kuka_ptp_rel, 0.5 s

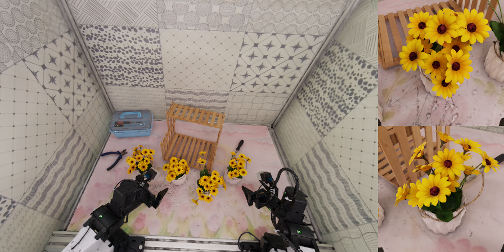R joints -8 24 22 -29 -28 -17, 225 -259 162, 81 35 -48, 39 -92 -1, 93. L joints -30 30 22 -21 4 3, 210 165 163, 70 -52 -49, -59 -81 1, 94. Camera -59 39 857, 67 0 -75, 4 -100 3

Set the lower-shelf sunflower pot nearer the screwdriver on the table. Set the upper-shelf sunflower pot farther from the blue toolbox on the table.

END
